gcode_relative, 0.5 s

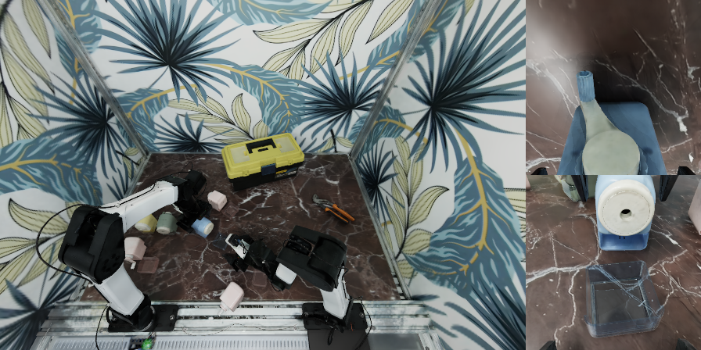R 217 46 26, 46 79 -39, 86 -50 0, 75. L 301 171 62, -6 -11 -99, 86 -52 1, 79. Camera -42 -63 801, 62 -2 -78, -1 -100 1

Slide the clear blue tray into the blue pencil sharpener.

T1 G91 G1 X0.0 Y0.0 Z0.0 A0.0 B0.0 C0.0 S76.0
T2 G91 G1 X-0.2 Y0.2 Z-0.1 A-0.1 B0.2 C0.0 S14.8
